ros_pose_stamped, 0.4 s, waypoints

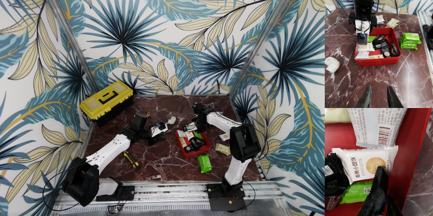R 370 -190 51, 19 4 -98, 94 27 20, 21. L 251 42 173, 12 -83 -55, -99 -16 2, 22. Camera -109 70 895, 62 -3 -78, -2 -100 2
right_pose: {position: {x: 0.3696, y: -0.1900, z: 0.0514}, orientation: {x: 0.601, y: 0.793, z: 0.074, w: 0.065}}
right_gripper: {position: 0.0206}
left_pose: {position: {x: 0.2510, y: 0.0423, z: 0.1729}, orientation: {x: 0.672, y: -0.566, z: 0.357, w: 0.316}}
left_gripper: {position: 0.0221}

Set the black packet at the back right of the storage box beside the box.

right_pose: {position: {x: 0.3697, y: -0.1899, z: 0.0514}, orientation: {x: 0.601, y: 0.793, z: 0.074, w: 0.065}}
right_gripper: {position: 0.0129}
left_pose: {position: {x: 0.2511, y: 0.0423, z: 0.1728}, orientation: {x: 0.671, y: -0.567, z: 0.358, w: 0.316}}
left_gripper: {position: 0.0223}
